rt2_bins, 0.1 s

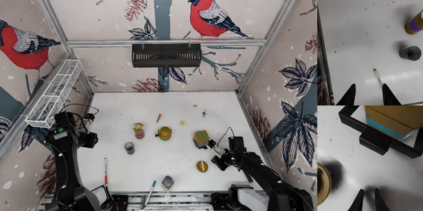R 200 -259 19, 32 31 -89, 66 -75 -3, 15. L 243 374 192, 42 -7 -91, -17 -98 0, 40. Camera -119 49 883, 64 0 -77, -1 -100 -1

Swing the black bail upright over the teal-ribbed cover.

0 129 129 129 128 126 128 255 128 128 128 128 128 128 142
